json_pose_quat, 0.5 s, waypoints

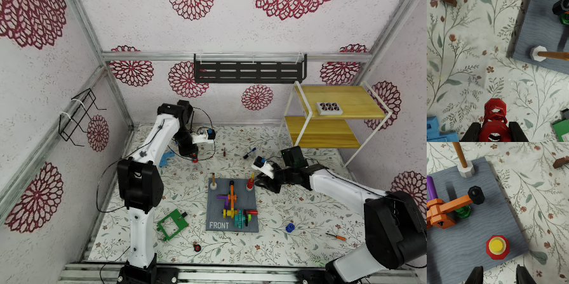R 335 -98 107, 27 63 -73, 91 -40 -1, 33. L 417 171 175, 5 -26 -97, -97 -24 1, 24. Camera -74 76 833, 65 2 -76, 2 -100 -1
{"right": {"position": [0.335, -0.098, 0.107], "rotation": [0.206, -0.779, -0.506, -0.307], "gripper": 0.033}, "left": {"position": [0.417, 0.171, 0.175], "rotation": [0.086, 0.782, -0.609, 0.099], "gripper": 0.024}}

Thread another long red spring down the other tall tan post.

{"right": {"position": [0.335, -0.099, 0.107], "rotation": [0.206, -0.780, -0.505, -0.307], "gripper": 0.032}, "left": {"position": [0.358, 0.096, 0.210], "rotation": [0.076, 0.809, -0.569, 0.127], "gripper": 0.000}}
